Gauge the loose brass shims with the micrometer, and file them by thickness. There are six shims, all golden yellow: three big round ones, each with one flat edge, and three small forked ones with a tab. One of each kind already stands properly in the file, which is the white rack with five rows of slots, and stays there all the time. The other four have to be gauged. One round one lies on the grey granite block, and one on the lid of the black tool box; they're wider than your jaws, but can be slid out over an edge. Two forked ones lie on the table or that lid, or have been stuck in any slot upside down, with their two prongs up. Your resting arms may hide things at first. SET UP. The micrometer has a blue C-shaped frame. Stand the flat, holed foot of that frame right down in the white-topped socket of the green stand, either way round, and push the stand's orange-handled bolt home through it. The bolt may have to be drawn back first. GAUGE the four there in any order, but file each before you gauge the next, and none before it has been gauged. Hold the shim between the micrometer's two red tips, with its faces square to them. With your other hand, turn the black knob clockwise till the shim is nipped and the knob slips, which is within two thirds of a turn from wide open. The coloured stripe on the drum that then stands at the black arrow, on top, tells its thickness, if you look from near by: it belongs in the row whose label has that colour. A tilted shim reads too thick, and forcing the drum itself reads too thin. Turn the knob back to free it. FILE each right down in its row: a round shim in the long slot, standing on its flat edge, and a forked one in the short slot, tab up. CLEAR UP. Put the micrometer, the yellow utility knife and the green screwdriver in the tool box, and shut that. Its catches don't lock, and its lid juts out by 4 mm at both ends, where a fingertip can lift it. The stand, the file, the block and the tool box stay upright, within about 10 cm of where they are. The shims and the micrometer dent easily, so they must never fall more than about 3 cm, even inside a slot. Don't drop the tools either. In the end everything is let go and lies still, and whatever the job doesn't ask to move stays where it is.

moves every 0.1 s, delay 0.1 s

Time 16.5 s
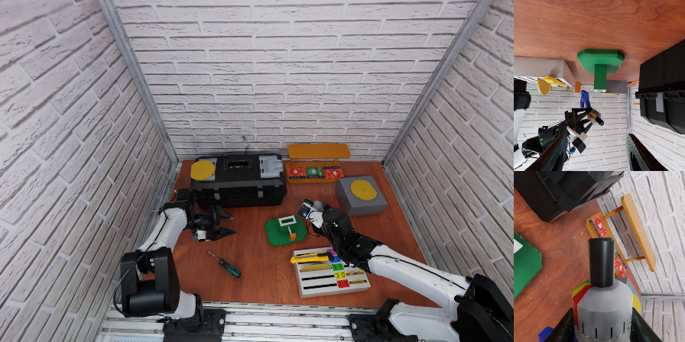C549 R553679355492546589540420545046 L473685343584552517477505597054

R448456505515481490490 L492500496490492483500
R446457504514480491490 L500498495494497487500
R445458502514479492490 L507496493497500490500
R444458502514479493490 L508496493497501491500
R457461503513484497490 L508497493497501492500
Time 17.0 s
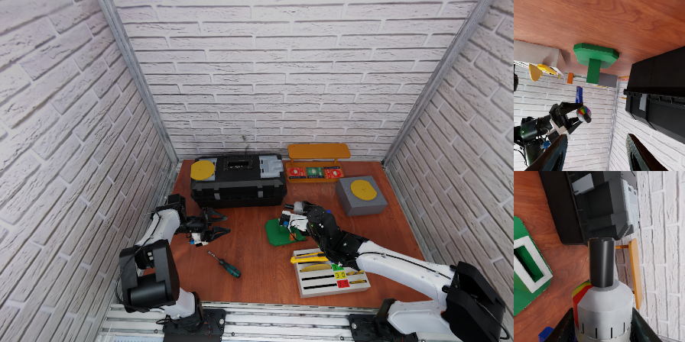C549 R538676354478545587513413548046 L470686344586546521470513595054

R457464502512485499490 L508497493497501492500
R458466501512486500490 L506498494498500493500
R455466501512486501490 L504498496499500495500
R464464502511489504490 L502498498
R469465503510492506490 L501498500
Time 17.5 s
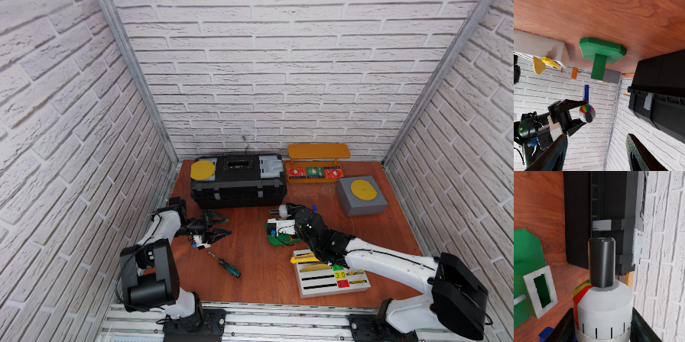C549 R524677352466546582490412546046 L471685342589540520471518594054

R472466503509494507490
R471468503509494507490
R472469503508495508490
R476469503508496508490
R477467504509497509490
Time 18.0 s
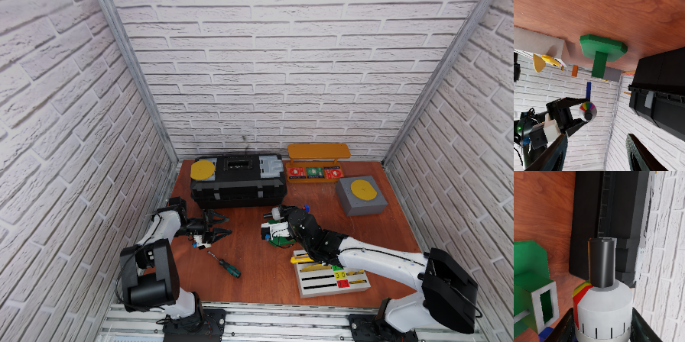C549 R519679351463548580484412545046 L471685342590540520471518594054

R477466504509497509490
R477466504508497510490
R477466505508497510490
R480465505508497510490
R482464505508498510490
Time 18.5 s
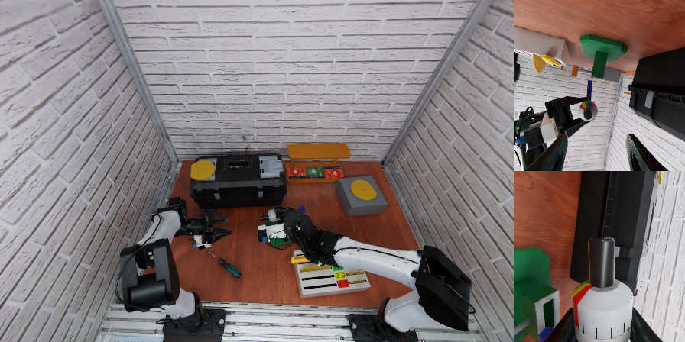C549 R516680350461548578481412545046 L471685342590540520471518594054

R484464505508499510490
R485464505508499511490
R485464505508499510490
R486465506508499510490
R487467505508500510490
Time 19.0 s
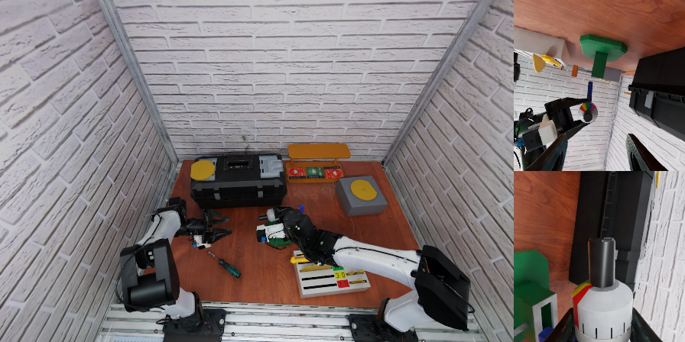C549 R515678351459547578482412543046 L471685342590540520471518594054

R491475504506500508490
R496486502504501505490
R500493502
R502496501
R502498501
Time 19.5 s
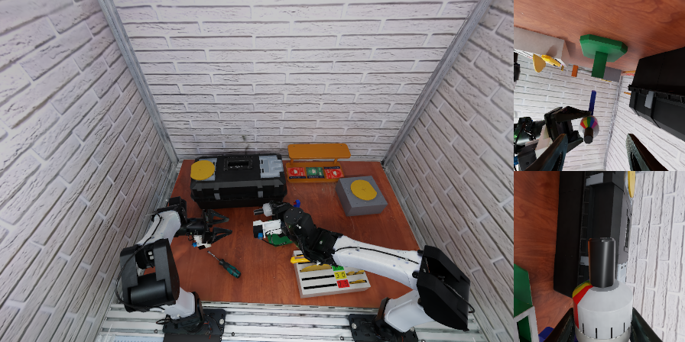C549 R511672352455539581488408538046 L471685342590540520471518594054

R502499500
hold
hold
hold
R501506500
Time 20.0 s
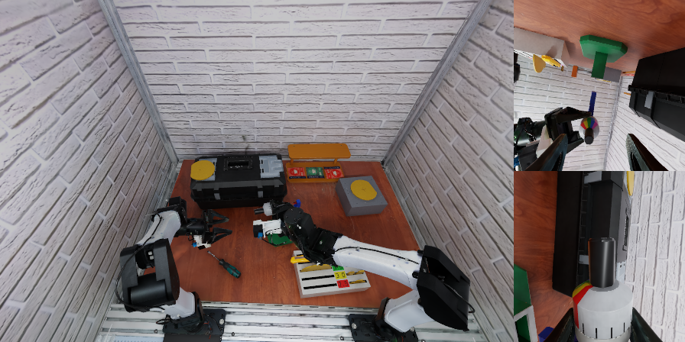C549 R512671352456538581489408537046 L471685342589540520471518594054

R501511499501500501490
R501515499502500501490
R502518498
R502521498
R501521499500501498490
R501524498
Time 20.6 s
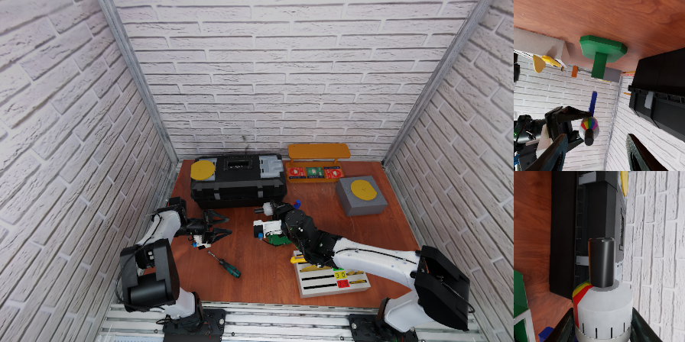C549 R511671352455533583493406534046 L471685342589540520471518594054

R502527498500501497490
R502527498500500497490
R503525499
R502521499
R502518499
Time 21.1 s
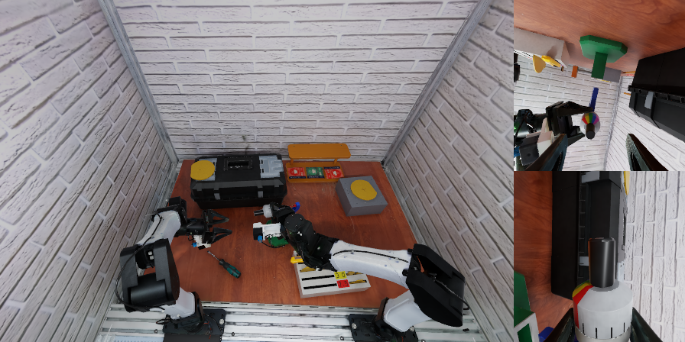C549 R511675352456532584493406532046 L471685342589540520471518594054

R502517499
R503518498498500497490
R503519498498500496490
R503520498498500496490
R502518498498500496490
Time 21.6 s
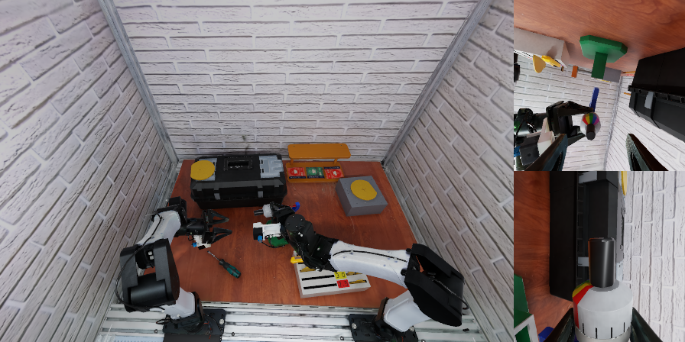C549 R511675352456531584493405532046 L471685342589540520471518594054

R502512498498500497490
R501503499
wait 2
R500499498
R500499497
R500500497
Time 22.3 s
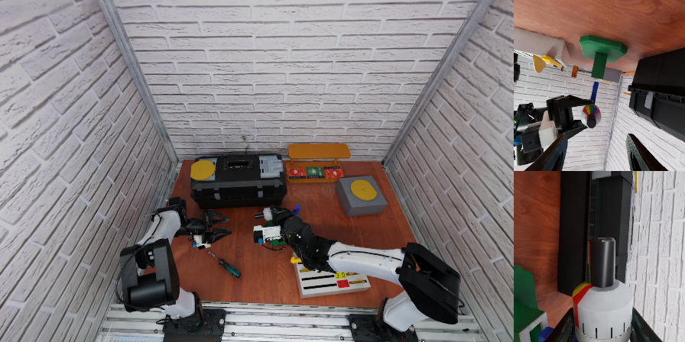C549 R512679351457534584490406533046 L471685342589540520471518594054

R501502499
R501503500
R501505500499500499490
R500507501
R500510501498500498490
R500512501498500498490
R499513501498500497490
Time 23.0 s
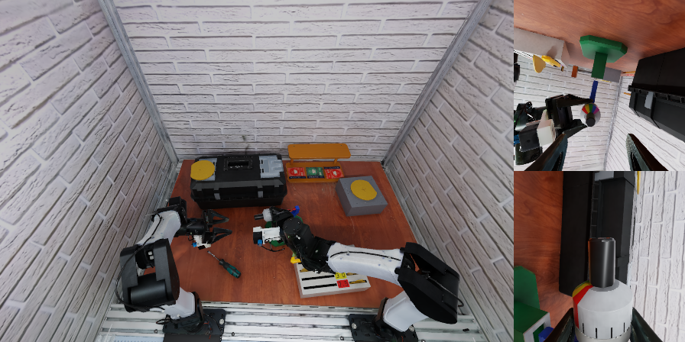C549 R511681351457535583489406534046 L471685342589540520471518594054

R500515501
R501516501498500499490
R502517500
R503520499497500500490
R503517499497500500490
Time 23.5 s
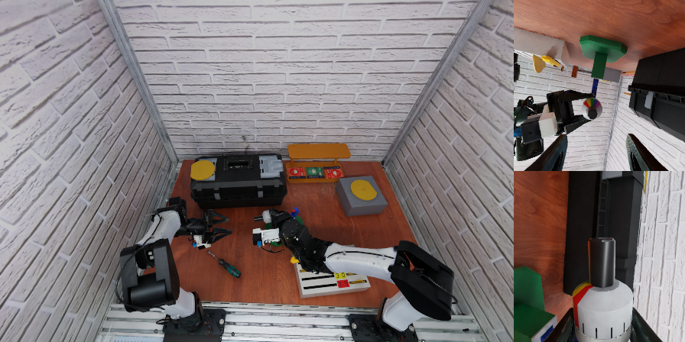C549 R511684351457535583489407534046 L471685342589540520471518594054

R503518499496500499490
R504518499496500499490
R504520499496500499490
R504522499495500499490
R504523498495499499490
